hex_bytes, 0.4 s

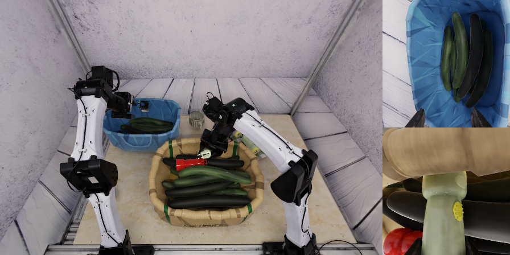R 53 591 386, -39 92 -9, 88 35 -31, 37. L -254 510 551, 24 81 53, -7 56 -83, 43. Camera 803, 0 75 66, 100 1 0

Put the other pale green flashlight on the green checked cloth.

77070057798C8BB764B4080080080080080080082F
